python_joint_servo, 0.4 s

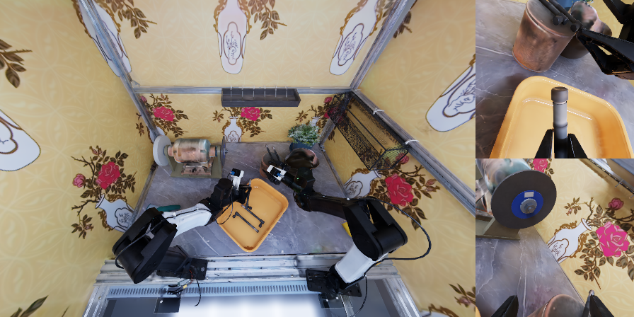R joints 24 105 48 52 -25 -41, 427 -43 190, 66 75 -7, 60 -47 64, 59. L joints -32 84 33 28 13 -26, 325 50 133, 63 -67 -40, -47 -73 49, 10. Camera -45 74 796, 64 5 -77, 8 -100 0
right.servo_j([0.412, 1.827, 0.842, 0.908, -0.445, -0.723])
right.gripper.move(0.059)
left.servo_j([-0.566, 1.468, 0.571, 0.487, 0.226, -0.457])
left.gripper.move(0.010)

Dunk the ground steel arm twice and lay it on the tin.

right.servo_j([0.394, 1.916, 0.930, 0.887, -0.597, -0.882])
left.servo_j([-0.593, 1.469, 0.518, 0.703, -0.100, -0.787])
left.gripper.move(0.000)
